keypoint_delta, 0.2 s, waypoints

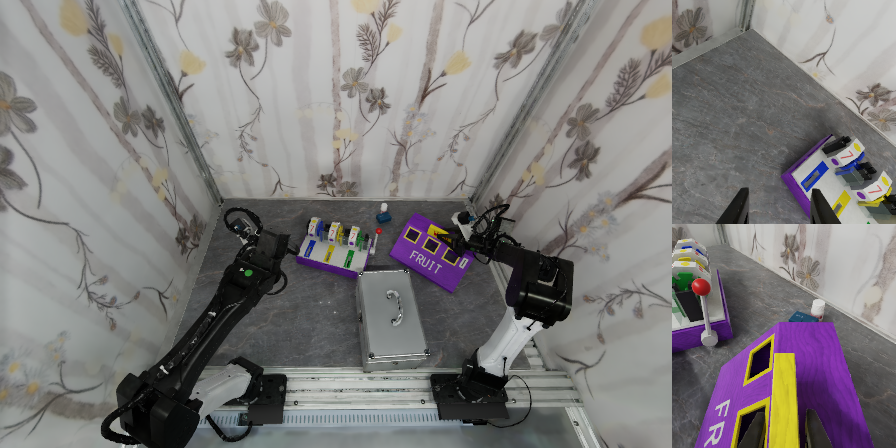R 380 765 582, -74 34 58, 62 0 79, 25. L -195 631 442, -28 53 80, 78 -36 51, 37. Camera 901, 1 77 63, 100 -1 0

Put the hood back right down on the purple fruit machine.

R500499499511501515488501486 L500500500504499502497502498
